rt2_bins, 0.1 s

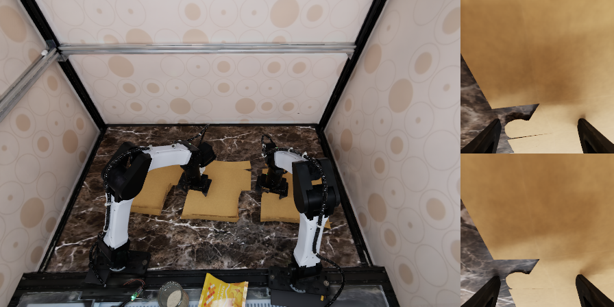R 317 -213 14, -8 -1 -100, -14 -99 2, 82. L 296 98 15, -9 -2 -100, -12 -99 3, 82. Camera -177 -82 887, 62 5 -78, 10 -100 1

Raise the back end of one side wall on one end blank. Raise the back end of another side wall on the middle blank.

0 128 128 128 129 128 128 51 128 128 127 129 128 128 49
